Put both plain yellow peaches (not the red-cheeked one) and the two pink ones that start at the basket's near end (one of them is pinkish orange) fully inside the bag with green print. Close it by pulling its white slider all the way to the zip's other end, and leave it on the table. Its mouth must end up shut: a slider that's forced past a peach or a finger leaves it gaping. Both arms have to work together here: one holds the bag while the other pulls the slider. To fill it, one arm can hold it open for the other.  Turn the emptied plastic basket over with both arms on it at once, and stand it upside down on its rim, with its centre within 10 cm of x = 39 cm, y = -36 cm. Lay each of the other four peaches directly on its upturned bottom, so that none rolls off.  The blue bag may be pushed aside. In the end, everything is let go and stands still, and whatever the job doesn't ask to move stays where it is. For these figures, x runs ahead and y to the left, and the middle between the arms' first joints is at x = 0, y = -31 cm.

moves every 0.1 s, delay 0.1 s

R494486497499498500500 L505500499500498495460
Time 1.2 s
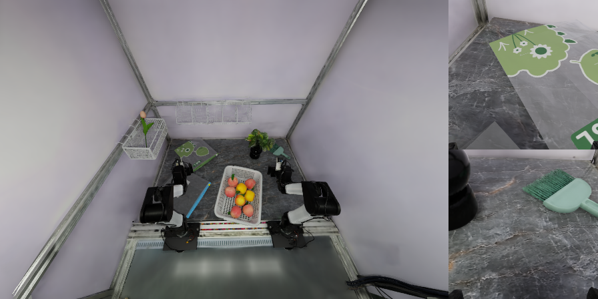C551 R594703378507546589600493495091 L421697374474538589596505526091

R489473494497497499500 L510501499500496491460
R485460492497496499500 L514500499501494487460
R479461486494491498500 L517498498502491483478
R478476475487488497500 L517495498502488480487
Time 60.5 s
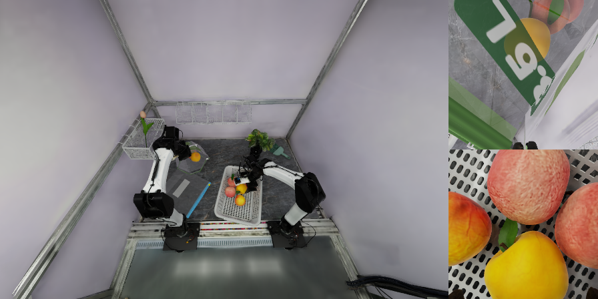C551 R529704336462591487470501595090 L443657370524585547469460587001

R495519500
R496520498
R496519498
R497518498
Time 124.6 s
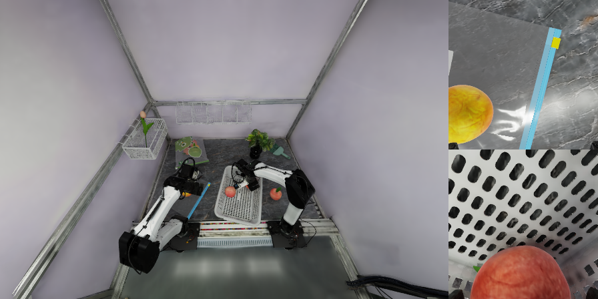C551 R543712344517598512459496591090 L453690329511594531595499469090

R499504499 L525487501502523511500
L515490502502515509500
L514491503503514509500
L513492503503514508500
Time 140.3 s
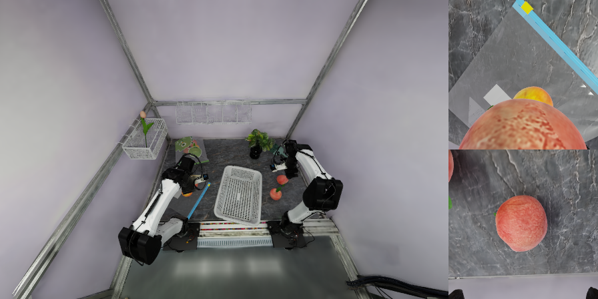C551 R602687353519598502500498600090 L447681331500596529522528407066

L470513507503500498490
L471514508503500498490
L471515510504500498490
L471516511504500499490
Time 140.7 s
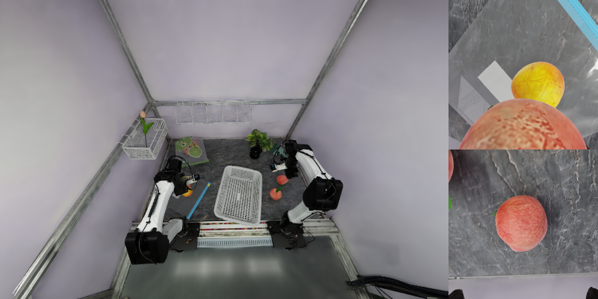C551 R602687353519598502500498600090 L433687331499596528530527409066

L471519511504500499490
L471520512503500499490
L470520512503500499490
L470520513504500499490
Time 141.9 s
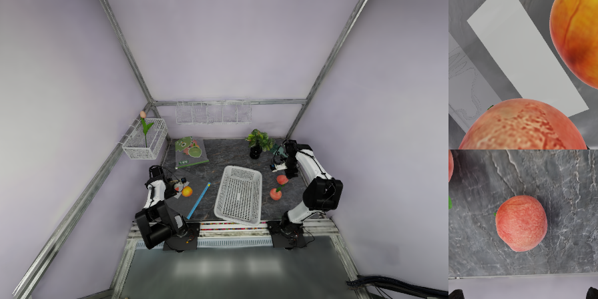C551 R602687353519598502500498600090 L412706333496596528539527412066

L500512509503501499490
L501512507
L501510507
L501509508
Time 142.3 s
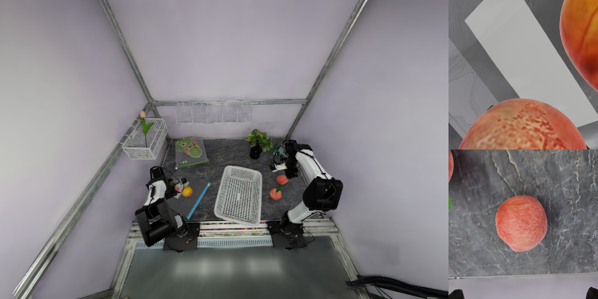C551 R602687353519598502500498600090 L411709334496596529539528412066

L502509507
L502509507
L503506506
L503504506
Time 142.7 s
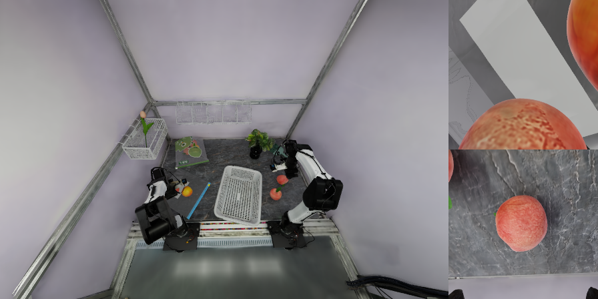C551 R602687354519598502500498600090 L411712335496595530539529412066

L503502505
L503502504
L504502503
L504502503
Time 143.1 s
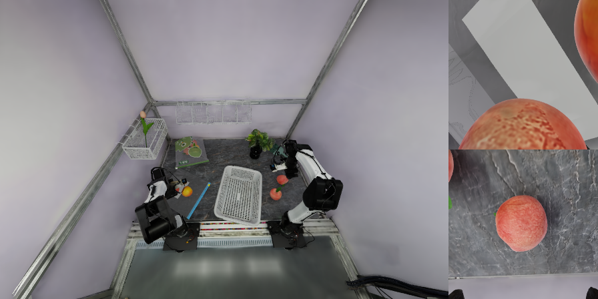C551 R602687354519598502500498600090 L411712336495595531538530413066

L504502503
L503501502
hold
hold
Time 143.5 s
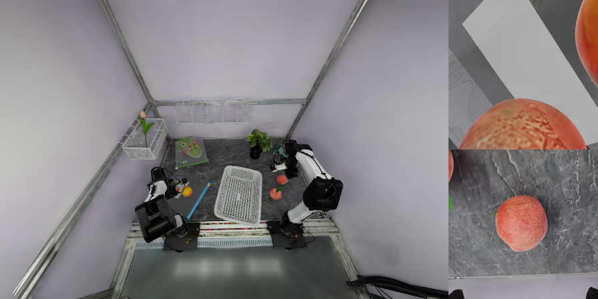C551 R602687354519598502500498600090 L411713336497595531539530413066

hold
hold
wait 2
L500500500500500500525
L500500500500500500525
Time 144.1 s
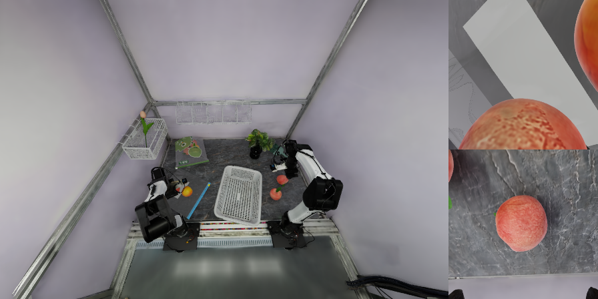C551 R602687354519598502500498600090 L412713336497595531538530413072

L499500500500500500518
hold
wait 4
L501481497
L501461495
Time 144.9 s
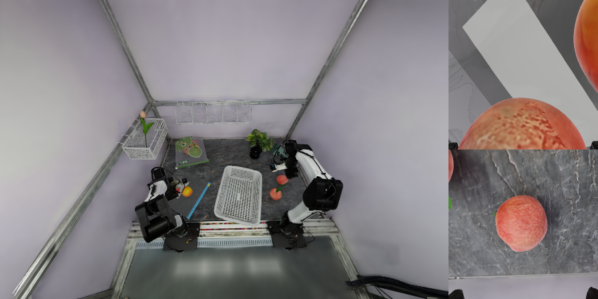C551 R602687354519598502500498600090 L412713336497595531538529412090

L508445499505505499500
L515437505510508497500
L525450508513513494500
L533464511513516492500
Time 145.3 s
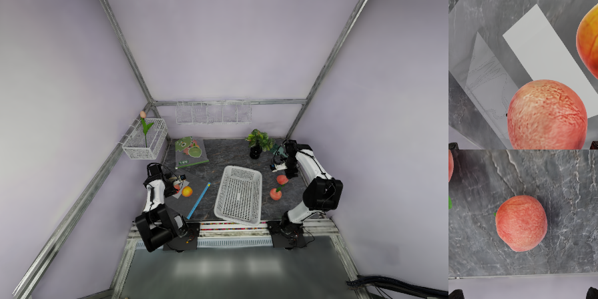C551 R602687354519598502500498600090 L413698338499592538535536414090

L536473514515518491500
L537472519518519492500
L536470521520520492500
L536471522521520492500
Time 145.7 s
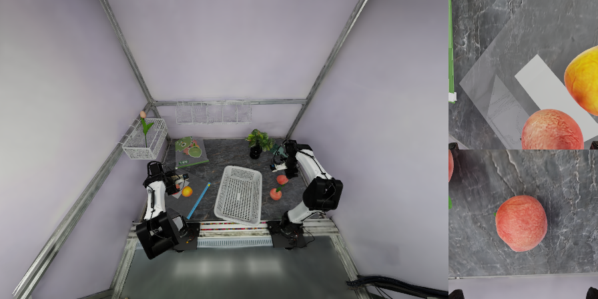C551 R602687354519598502500498600090 L424690342516585550523546414090

L536474520521520492500
L537476519522521492500
L538479516522521492500
L538480515522521493500
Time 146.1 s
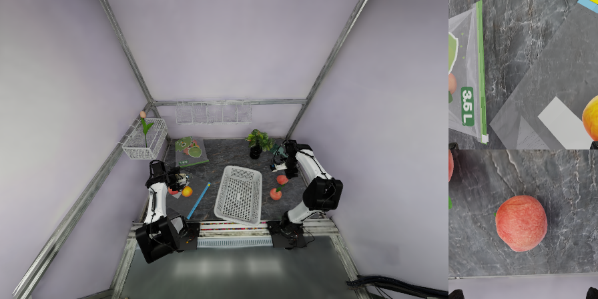C551 R602687354519598502500498600090 L434685346534573559512559420090

L538480514522521493500
L538480513523522493500
L537481512523522493500
L537482510523522493500
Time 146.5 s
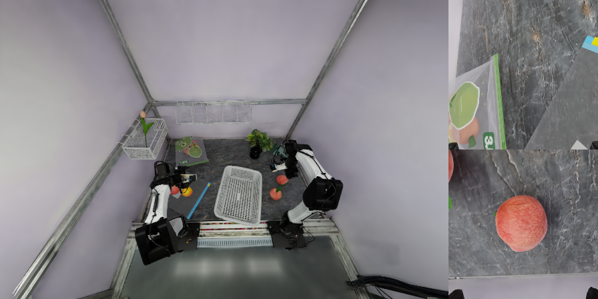C551 R602687354519598502500498600090 L445683349552559562502572430090

L537484508523522492500
L537486506522522492500
L536488505521522492500
L536488504522522493500
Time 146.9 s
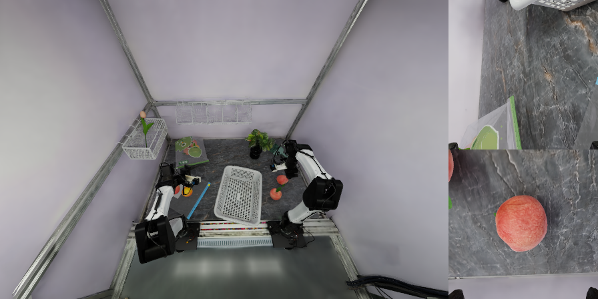C551 R602687354519598502500498600090 L456682350569544558495582444090

L535489502522523493500
L535489499522523493500
L533491498522523493500
L533493496522522492500
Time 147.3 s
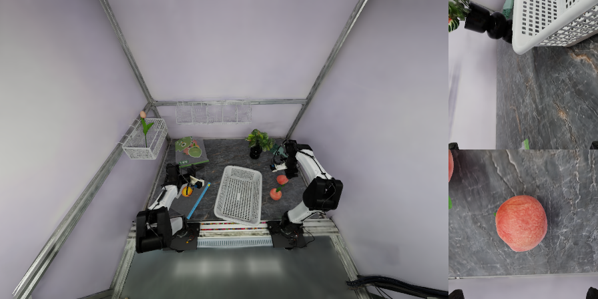C551 R602687354519598502500498600090 L467683349583530546491591459090

L532498494522522492500
L531500493523523492500
L529502492523523493500
L528504491524523493500
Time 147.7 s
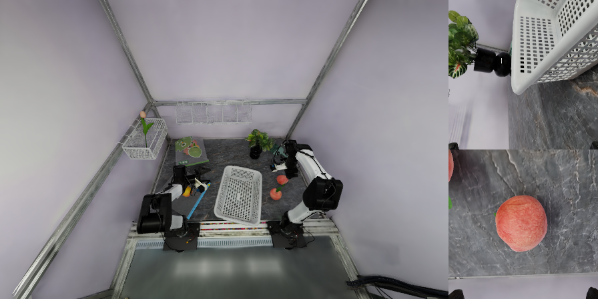C551 R602687354519598502500498600090 L476688347594517530491596473090

L528508489524523493500
L527510488523522492500
L518504491519516494500
L516498492517511495500
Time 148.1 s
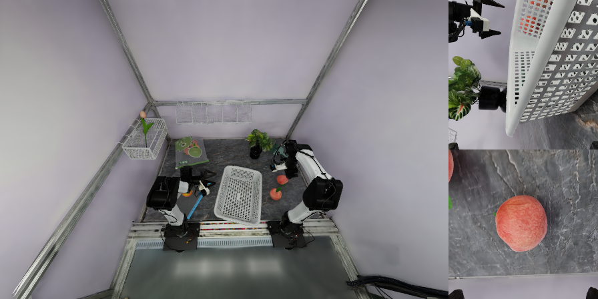C551 R602687354519598502500498600090 L484695344599507510494599489090

L516494493515508496500
L518498493511508497500
L515500495507506498500
L512497498505503498500
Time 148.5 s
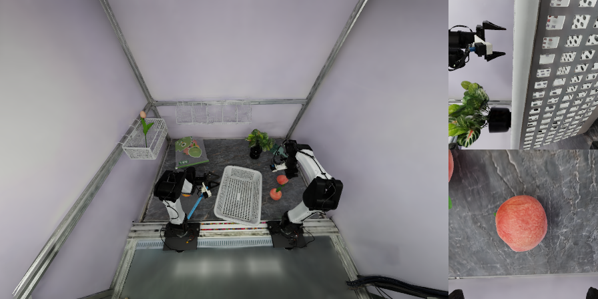C551 R602687354519598502500498600090 L489695342600504503496600500090

L510496500504501499500
L510497500
L510497501
L510499503
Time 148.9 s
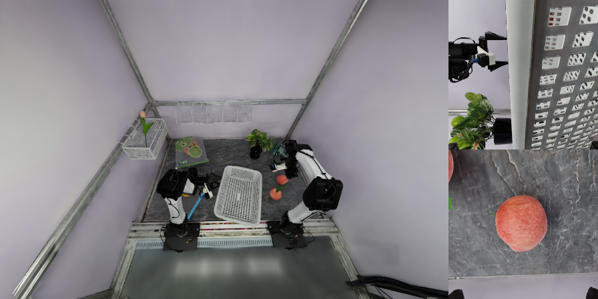C551 R602687354519598502500498600090 L492694340600502498498600505090

L508500503499497500500
L505501505498496500500
L502501505498496500500
L501501505499496500500
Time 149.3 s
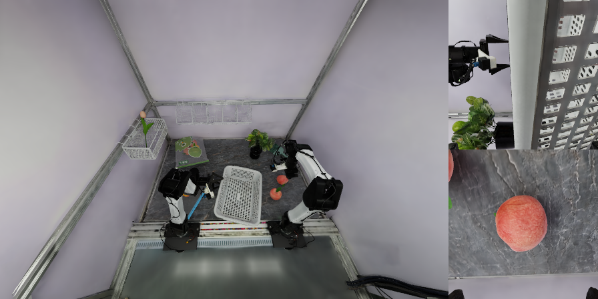C551 R602687354519598502500498600090 L494694340600502498498600505090

L501501504499497501500
L501501504498497501500
L500501503498497501500
L500500503
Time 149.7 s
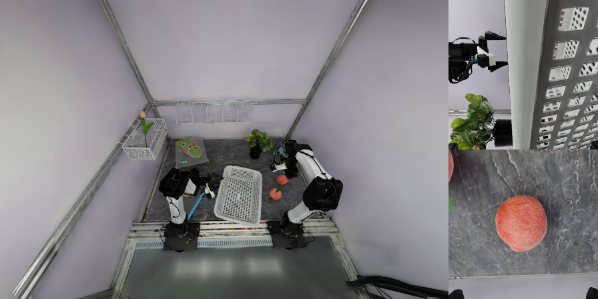C551 R602687354519598502500498600090 L495694340600502500498600504090

hold
hold
hold
L500498499
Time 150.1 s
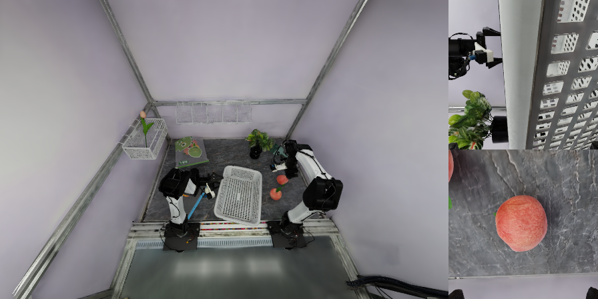C551 R602687354519598502500498600090 L495695341600503502497600503090

L500497499
L500497499
L500498499
hold
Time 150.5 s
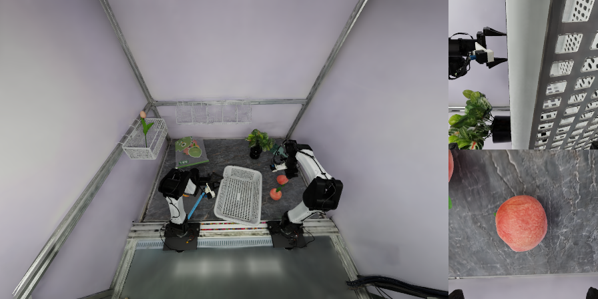C551 R602687354519598502500498600090 L495694341600503502497600504090

hold
hold
R500500500500500500460 L500500500501501500460
R500500499500500500460 L500500500501501500460
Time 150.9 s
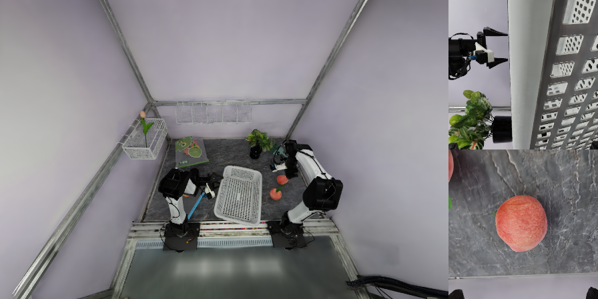C551 R602687354519598502500498600072 L494694341600503502497600503072

R500500499500500500469 L500500500501501500460
R500500500500500500489 L500499500501501499460
R499500500500500500494 L500499500501501499460
R499500500 L500499500501501499477
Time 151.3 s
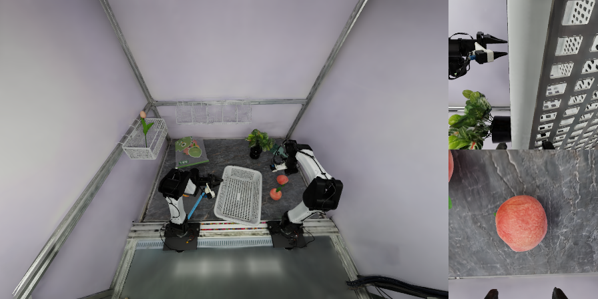C551 R602687354519598502500498600041 L495694341600502502498600505008

R500500500 L500502500499500500492
L500502500498500500493
L500502500498500500493
R493501501506498506500 L500502500
R486503502512496511500
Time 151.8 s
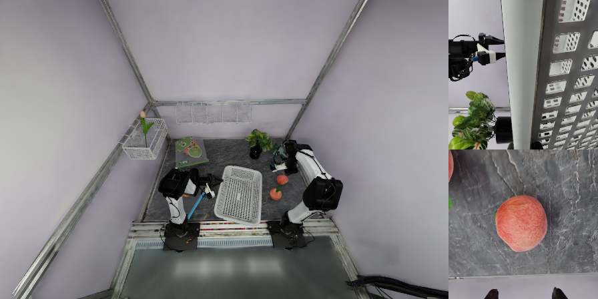C551 R602688354519598502500498600041 L495694341600502501498600506008

R479504503517494516500
R475499507521493520500
R475496513523492521500
R474497515524491521500
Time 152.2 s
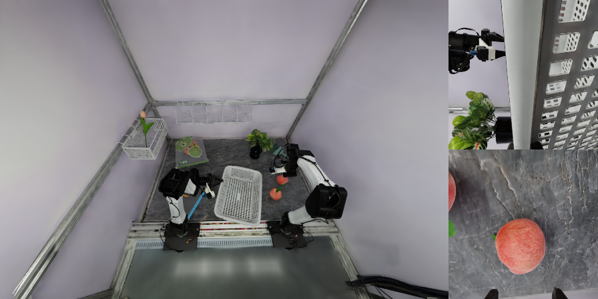C551 R597690352506599514497487599041 L495694341600502501498600505008

R472498515524489521500
R472497515525488521500
R472495517526487520500
R472493518527486520500
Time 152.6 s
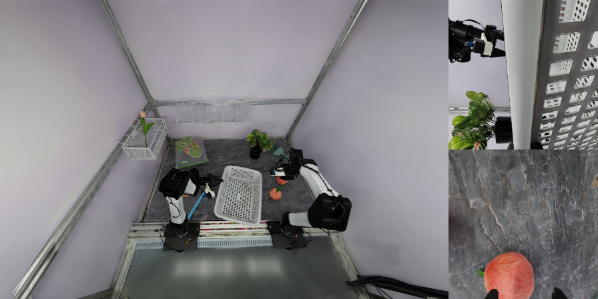C551 R589693352483593532494467594041 L495694341600502501498600505008

R472491518528485519500 L497502513499499500493
R472490517528485519500 L493502525499497500493
R472488517529484518500 L491501535499495500493
R473487516530483517500 L487502541499492501493
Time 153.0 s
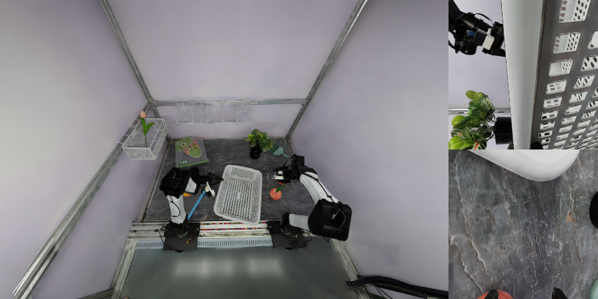C551 R582696353463581545492449585041 L494694346600501501499600505008

R473485516530482516500 L487502542499492501493
R474484515531482515500 L487502543499492501493
R474483515531482514500 L487503543500491501493
R475484513531481514500 L486503543500491501493
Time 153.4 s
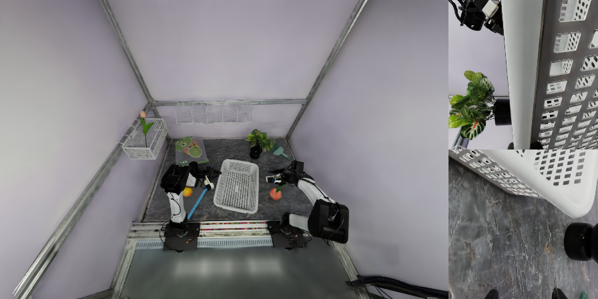C551 R575697355446564554489431571041 L491694358600501505499600504008

R475484512531481513500 L489503531500492501493
R476485511530480512500 L492503519500493501493
R476484510531480511500 L495503510499494501493
R476483509532479510500 L496503508499495501493
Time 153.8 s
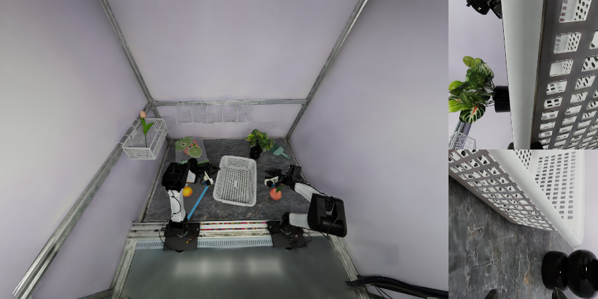C551 R569699356432547556489418556041 L490694363600501507499600504008

R475483507532478509500 L496503508500495501493
R475482505532478509500 L496503508500495501493
R474482504532477508500 L496503508500495501493
R475482501532477507500 L496503508500495501493
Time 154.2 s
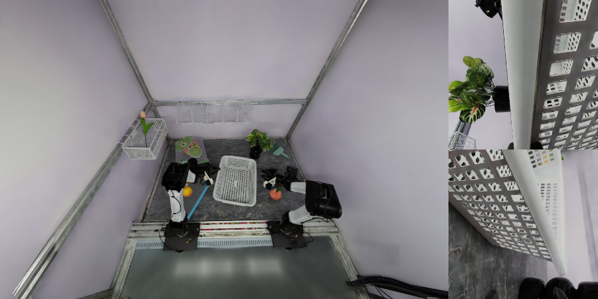C551 R563700359419529552490407535041 L490694363600501507499600504008

R474482500528480506500 L496502508500495501493
R475481499524484505500 L497502506500496501493
R477481499520487504500 L499502503
R484482498516491503500 L500502502
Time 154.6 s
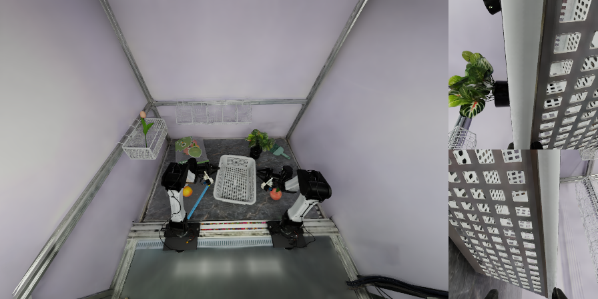C551 R555700360410513541492401513041 L489694364599501510498600505008

R487484499512494502500 L500502502
R489486500509496501500 L500502502
R489490499506497501500
R490493501504498501500
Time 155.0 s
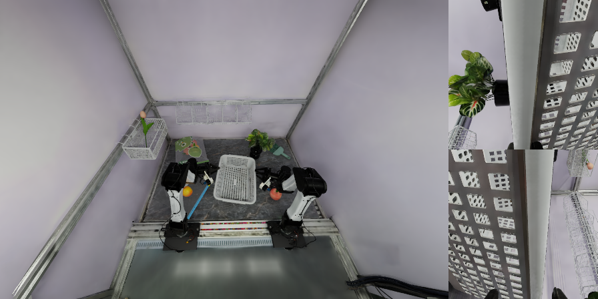C551 R551697359408509537493400505041 L489694365599502511498600506008

R491495502503500501500
R491495503
R494495503503501500500
R497496503
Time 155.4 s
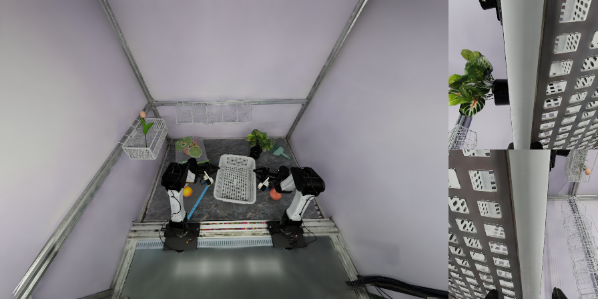C551 R549697359407508536493400505041 L489694365599502512497600506008

R499496503
R499496502
R499496502
R499496502
R499496502
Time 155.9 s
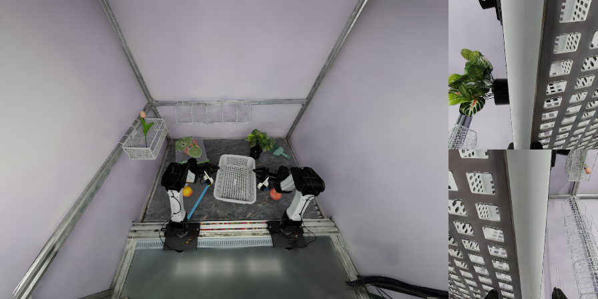C551 R549697359407508537493400505041 L489694365599502512497600506008

R499496501
R499496501
R499497500
R499497500 L500501498
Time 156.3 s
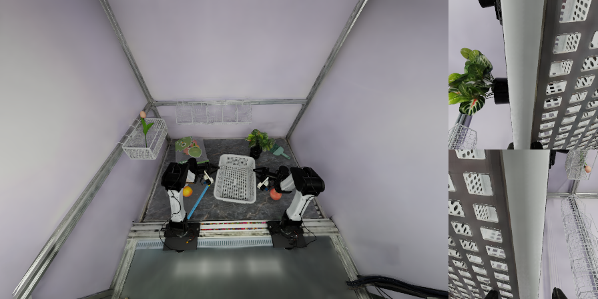C551 R549697360408508538493400504041 L488694365599502512497600506008

R499498500 L500501498
R499498500 L501501498
L501501497
L501501497
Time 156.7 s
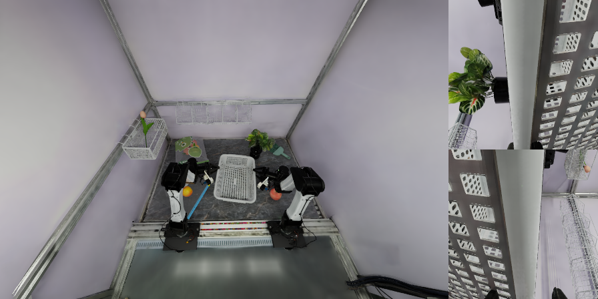C551 R549696360408508538493400503041 L488694366599502513497600506008

L501501497
L501501497
L501501497
L501501497
L501501497
L501501497
L501501497
L501501497
L501501497
L501501497
R499500498500499500460 L501501497
R499500498500499500460 L501501497
R499500498500499500483 L504501495
R500501498499499500493 L505501493499503500493
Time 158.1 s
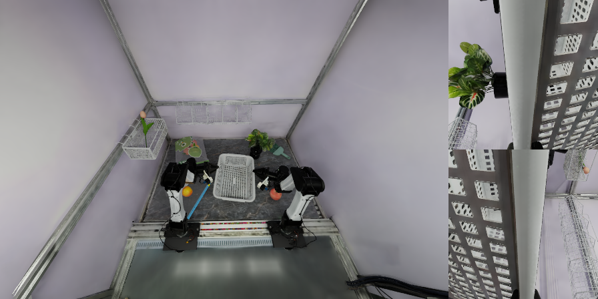C551 R549696360408507538493400502008 L487694367599502515497600506008

R500501498499499500493 L505501493499503500493
R500501498499499500493 L505501493499503500493
R500501498 L505501493499503500493
L505501493499503500493
L505501493499503500493
L505501493499503500493
L505501493499503500493
L505501493499503500493
L505501493499503500493
L505501493499503500493
L505501493499503500493
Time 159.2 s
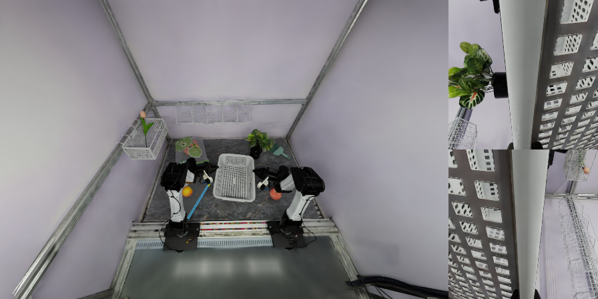C551 R549696360408507538493400502008 L487694367599502515497600506008

R500501498 L505501493499503499493
R500501498 L505501493499503499493
L505501493499503500493
L505501493499503500493
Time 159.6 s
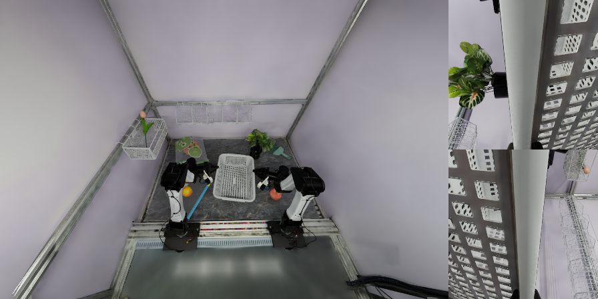C551 R549696360408508538492400502008 L487694367599502515497600506008

L505501494499503500493
L505501494499503500493
L504501494499503500493
L504501494499503500493
L504501494499503500493
L504501494499503500493
L505501494499503500493
L504501494499503500493
L504501494499503500493
L504501494499503500493
L504501494499503500493
L504501494499503499493
R499490499492500504493 L504489493492503498493
R499478498486501507493 L504477493484503496493
R499468498479501510493 L504468492478503495493
R499464499477502511493 L504461492475502494493
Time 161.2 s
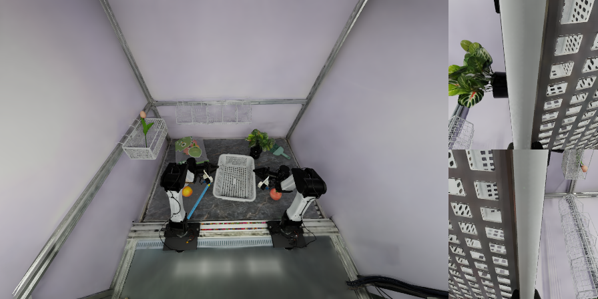C551 R549693359407507537496401509008 L487693366599502515498600497008

R500469502479502511493 L504462493477501494493
R500474503481502510494 L504465494480500493493
R500478505482503510494 L504468494480499493493
R500479506482503510494 L504469494481498493493
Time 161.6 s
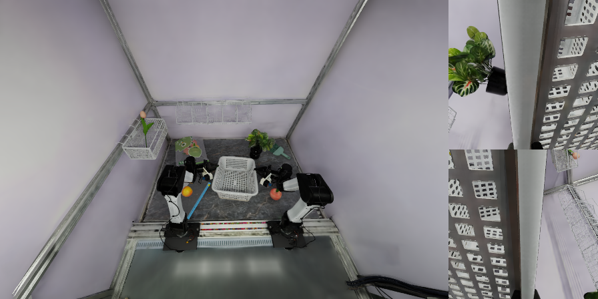C551 R549686358407507535506407535008 L487687365599502516503595469008

R501478507483504510494 L505467495482497493493
R501479508483505509494 L505468494483496493493
R501480509484506509494 L505470494484496493493
R501481509484506509494 L505472493484496493494
